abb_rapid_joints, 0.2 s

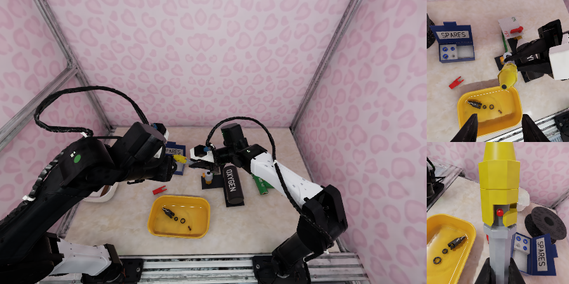R joints 31 91 75 -22 -52 -52, 291 23 265, 1 92 -39, 94 12 32, 17. L joints -53 78 106 -81 -14 -35, 215 91 356, 54 -30 -78, -27 -95 18, 47. Camera -105 -28 828, 66 -4 -75, -2 -100 3
T_ROB_R: MoveAbsJ [30.8,90.8,75.1,-22.1,-51.7,-52.1], vmax, fine, tool0;
T_ROB_R: g_MoveTo 16.8;
T_ROB_L: MoveAbsJ [-52.6,78.4,106.0,-80.7,-14.3,-35.3], vmax, fine, tool0;
T_ROB_L: g_MoveTo 47.0;

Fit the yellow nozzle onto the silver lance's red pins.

T_ROB_R: MoveAbsJ [31.0,91.0,74.0,-21.0,-51.4,-51.8], vmax, fine, tool0;
T_ROB_R: g_MoveTo 0.0;
T_ROB_L: MoveAbsJ [-47.8,80.0,105.3,-73.6,-7.2,-52.4], vmax, fine, tool0;
T_ROB_L: g_MoveTo 47.3;
